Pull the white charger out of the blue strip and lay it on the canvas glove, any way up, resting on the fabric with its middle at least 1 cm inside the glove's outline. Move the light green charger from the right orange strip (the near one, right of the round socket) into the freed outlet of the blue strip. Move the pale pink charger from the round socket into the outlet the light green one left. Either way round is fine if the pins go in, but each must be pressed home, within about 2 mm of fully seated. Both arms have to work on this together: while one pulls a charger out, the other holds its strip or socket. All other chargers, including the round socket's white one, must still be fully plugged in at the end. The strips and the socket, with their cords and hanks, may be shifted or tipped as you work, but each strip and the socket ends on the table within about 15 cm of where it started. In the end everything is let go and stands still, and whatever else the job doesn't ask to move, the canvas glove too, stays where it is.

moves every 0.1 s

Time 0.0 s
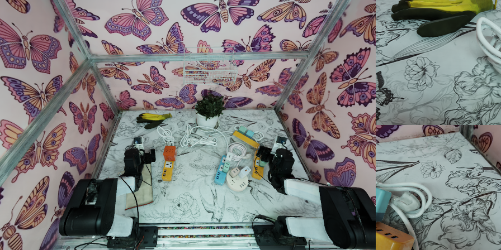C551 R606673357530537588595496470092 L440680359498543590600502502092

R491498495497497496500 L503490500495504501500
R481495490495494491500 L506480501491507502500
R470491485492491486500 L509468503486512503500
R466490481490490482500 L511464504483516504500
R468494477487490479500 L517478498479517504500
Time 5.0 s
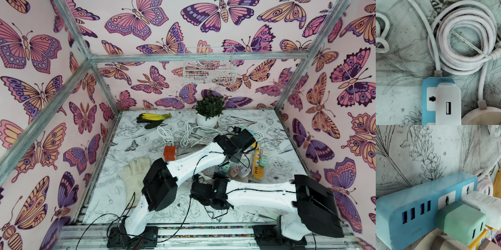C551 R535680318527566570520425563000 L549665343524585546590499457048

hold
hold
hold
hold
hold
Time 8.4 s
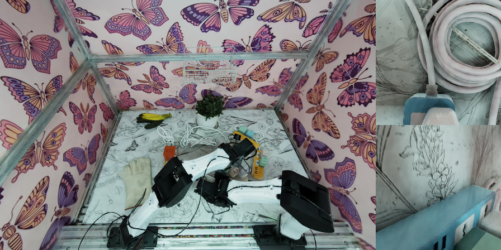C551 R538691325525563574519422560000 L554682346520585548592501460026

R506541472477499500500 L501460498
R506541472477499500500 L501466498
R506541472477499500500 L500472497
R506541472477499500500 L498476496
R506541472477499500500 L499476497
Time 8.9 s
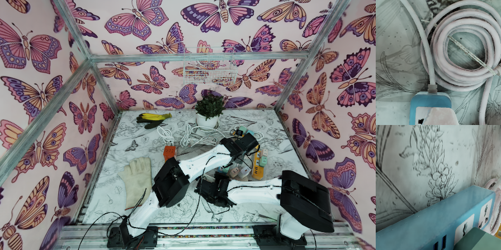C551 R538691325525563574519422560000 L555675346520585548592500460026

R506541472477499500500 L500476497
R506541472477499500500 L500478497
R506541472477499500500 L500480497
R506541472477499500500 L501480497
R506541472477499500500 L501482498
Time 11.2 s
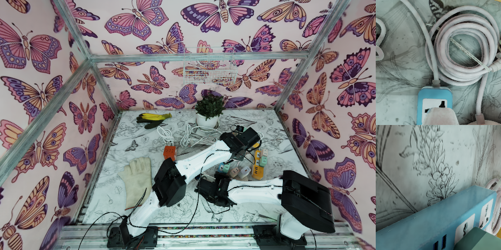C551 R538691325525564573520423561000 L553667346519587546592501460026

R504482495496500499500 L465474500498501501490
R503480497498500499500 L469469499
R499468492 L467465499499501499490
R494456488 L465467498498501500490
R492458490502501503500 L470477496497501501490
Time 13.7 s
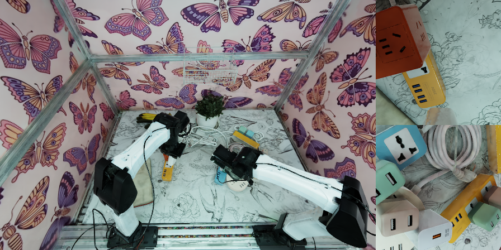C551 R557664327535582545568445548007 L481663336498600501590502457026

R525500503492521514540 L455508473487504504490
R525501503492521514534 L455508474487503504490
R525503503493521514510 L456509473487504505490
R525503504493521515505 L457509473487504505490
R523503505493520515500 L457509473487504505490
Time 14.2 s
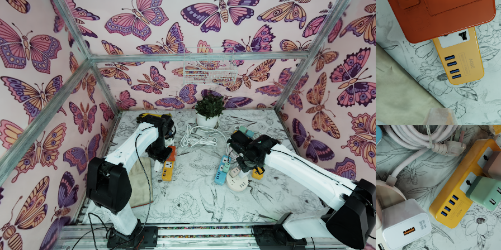C551 R570665329533591527588460527048 L465669331494599487590500456026

R522503506494520515500 L455508473488504505490
R520503507494520515500 L454508473488504506490
R521505508493520515500 L454508473488504505490
R521506510493520515500 L455509474489505505490
R521509513492519515500 L456511474489505505490
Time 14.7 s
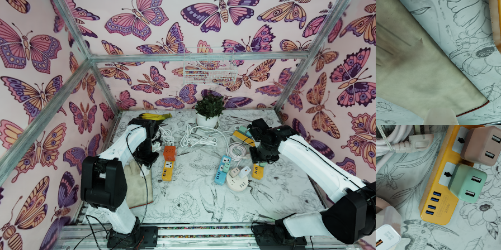C551 R582664334522596514597477501048 L448675326489596475590499456026

R520512513491519515500 L457512475489505506490
R520512514492519515500 L461515478488505506490
R518512514493517514500 L466516480488505506490
R511510510494512512500 L475514482489504505490
R508510509494511511500 L484514483490504504490
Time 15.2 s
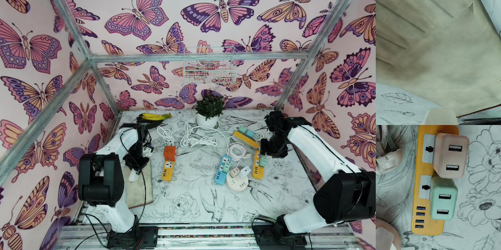C551 R593666339510599503597491477048 L436680323483593466589500454026

R507509508495510510500 L490512485493503502490
R508509509495510509500 L492512485494502502490
R508509508495509508500 L493511485494501501490
R504508505496506506500 L494508486494501502490
R500507503497502505500 L495507486494501501490
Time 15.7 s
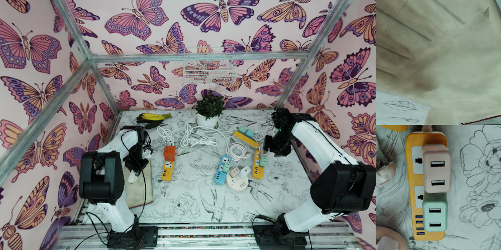C551 R597667342503600500594497466048 L434684323482592466588500452026

R498507501497501504500 L496508485494501501490
R498506501497500503500 L496510484494500501490
R498506502498500502500 L497511484494500501490
R499507502498500502500 L497509485494500501490
R499507501 L497506485494500501490
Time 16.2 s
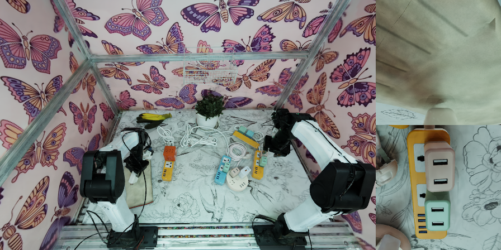C551 R596667342501600498594498466048 L434687323482592466588500452026

R500504501 L497503485494500501490
R500502501 L497502484494500501490
L497501483494500501490
L497501483493500501490
L497500486494500501490
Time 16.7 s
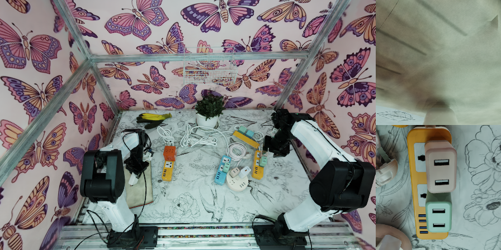C551 R596668342500600497594499466048 L434688321481592464588499452026

L497498490496500501490
L498498492497500501490
L499498494
L500498497
hold
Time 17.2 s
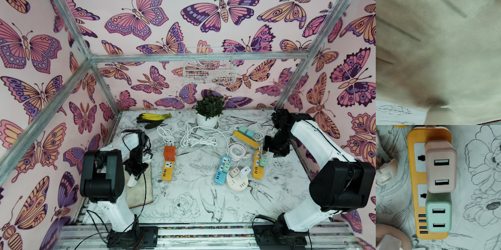C551 R596668342500600497594499466048 L433688319481590461588498452026

hold
hold
hold
L500499501500500500529
L500499501501500500529
L500499501501500500525
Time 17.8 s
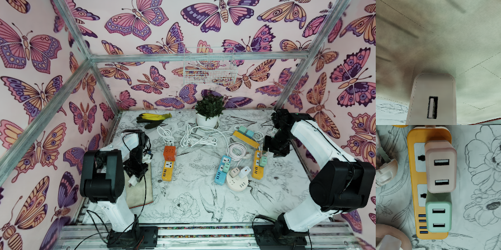C551 R596668342500600497594499466048 L433688318480590460588498452053

L501500502
L501500502
hold
hold
hold
hold
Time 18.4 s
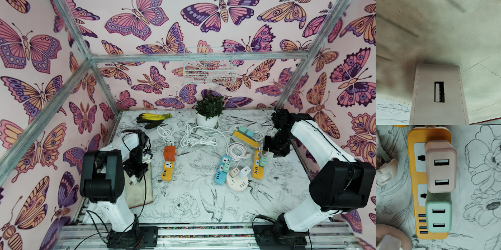C551 R596668342500600497594499466048 L433688318480590461588498452054

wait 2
L501490503
L502480504
L505465506
L508455507
L509460503
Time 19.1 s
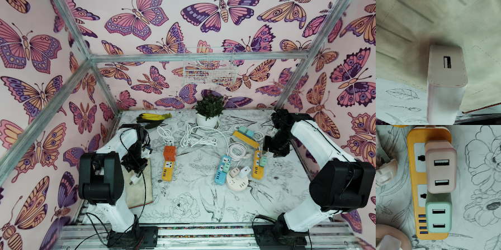C551 R596668342500600497594499466048 L434679322480591464588500452054

L518465497500504499500
L527469493502508498500
L536471494505511497500
L540472496508511497500
L542478497508509497500
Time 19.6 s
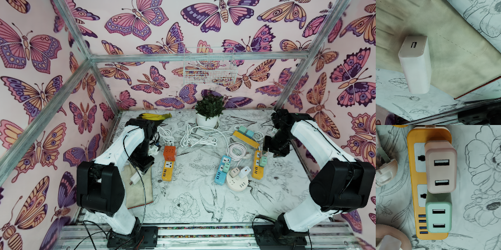C551 R596668342500600497594499466048 L443669321476593473580503441054

L543482497507507497500
L544485498507506496500
L545486498507506496500
L545487498509507496500
L546487498509507496500
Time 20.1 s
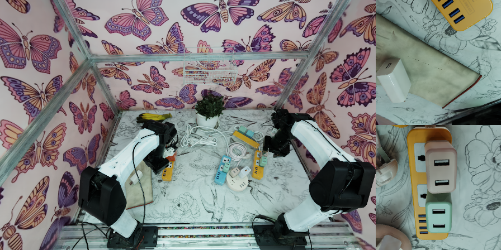C551 R596668342500600497594499466048 L462664319475596487569508428054

L546488499510508496460
L547488502511508495460
L547490503512508495464
L548491505512508495484
L548492506513508495500
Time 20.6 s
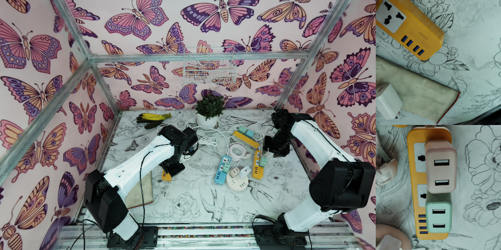C551 R596668342500600497594499466048 L478661316478598499558513420000

L549494508513508495500
L549498509512507496500
L550501509511507497500
L551503510510506498500
L552503509510506497500
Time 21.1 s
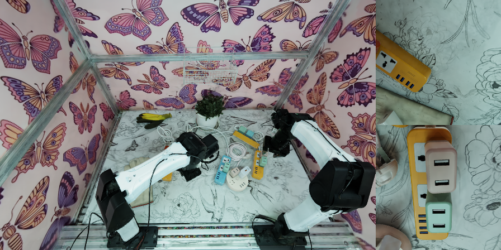C551 R596668342500600497594499466048 L497659315483598515546521414000

L552504509511506497500
L551505508511507497500
L552506508511507497500
L553507509511507496500
L553508509511507496500
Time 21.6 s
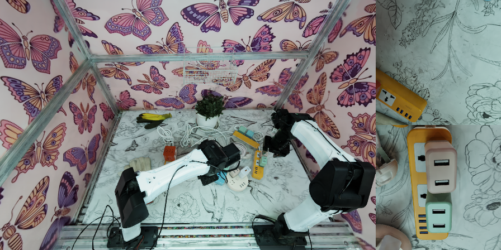C551 R596668342500600497594499466048 L514661314488596526536529411000

L553508509511507496500
L554507508510507496500
L555507508510507496500
L554508508510507496500
L554509507510508497500
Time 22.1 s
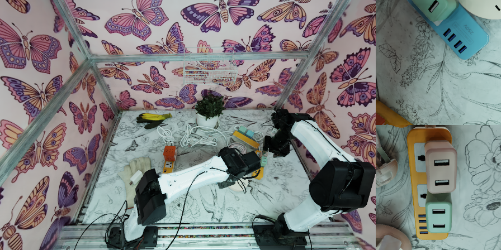C551 R596668342500600497594499466048 L532663314494593536528536411000

L553510507510508497500
L554511507510509497500
L553511508510509497500
L553512508510510497500
L553512509512512497500
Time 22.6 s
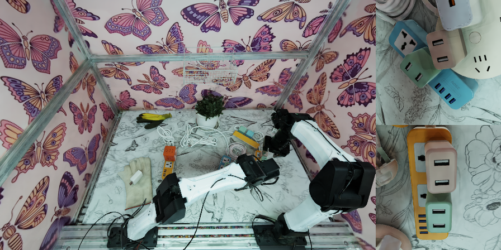C551 R596668342500600497594499466048 L550667315501590544519543412000

L553513509514515497500
L554514510516517496500
L556514511518519495500
L558514513519520494500
L558516514519520494500
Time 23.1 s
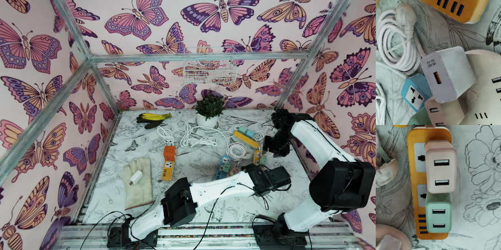C551 R596668342500600497594499466048 L564670317513582555504555417000

L545516512514514496500
L543516511513512496500
L540513510512511496500
L541511508512511496500
L534509506509509496500
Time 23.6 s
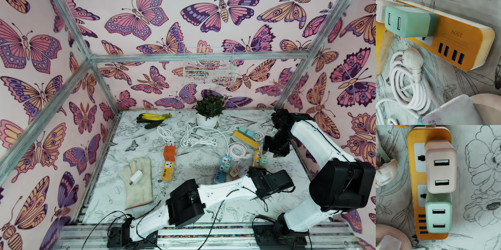C551 R596668342500600497594499466048 L576676320524574562491566425000

L531506505508508495500
L529503505508507494500
L529503505508506494500
L526507504507506496500
L524511503506505497500
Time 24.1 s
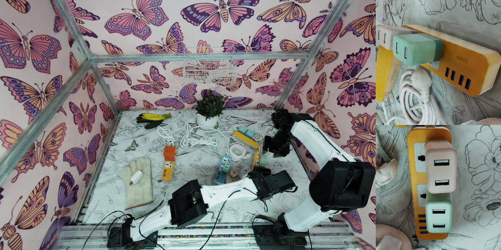C551 R596668342500600497594499466048 L582677321531570565487570430000

L523509502505505496500
L524505502506505495500
L524503502505504495500
L521504501504503495500
L518506501503502496500
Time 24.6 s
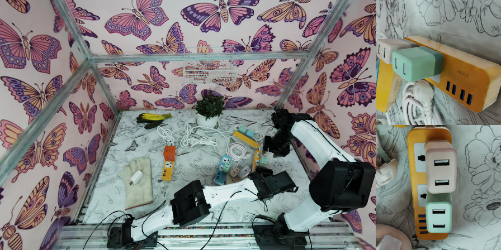C551 R596668342500600497594499466048 L585678322533568565484572433000

L515504500503502496500
L515503500503501496500
L514504500503501496500
L514504500502501496500
L511503500502501497500
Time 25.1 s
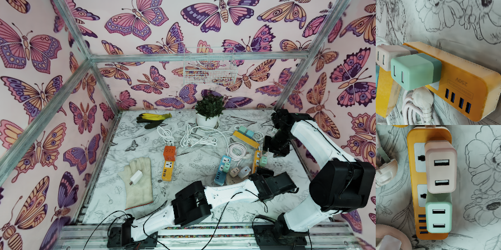C551 R596668342500600497594499466048 L587679322535567566484573434000

L508500500502500497500
L504497501
L502496501
L501498501
hold
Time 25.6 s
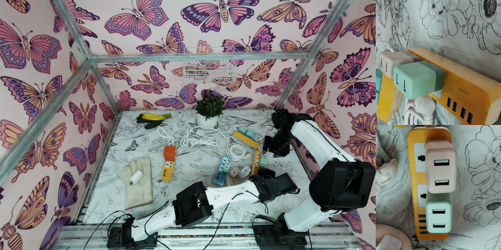C551 R596668342500600497594499466048 L589679322537564567486575435000

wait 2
L498501500
L498501500
R500509500 L501509505
R499519500 L504516510
R499525500 L507524515
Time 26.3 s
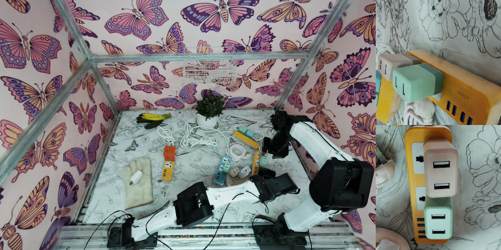C551 R596672341500600496594499466048 L590681322537564567486575436000

R500525502 L509530517499501501500
R500522505 L507529517
R500521506 L505526517
R500520506 L505522513
R500520506 L506521510499502498500
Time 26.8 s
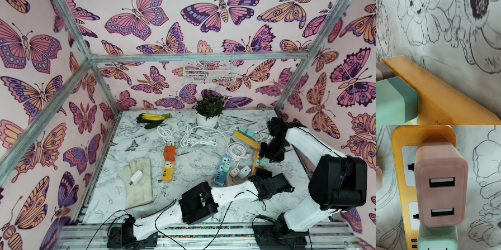C551 R596681340500600496594499466048 L592691327536564568485576436000

R500520505 L505515507499502498500
R500519505 L502515505
R501513505 L499516504497501501500
R501506505 L497516503497501502500
R500501505 L497516503497501502500
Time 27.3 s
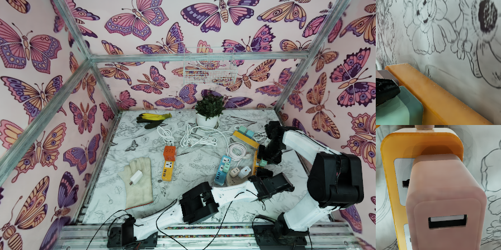C551 R596687341500600497594499466048 L594691328538562568487577437000

R500500502 L496516503497501502500
L496515503497501503500
L495515502497501503500
L490526498497500507500
L484538496496500511500
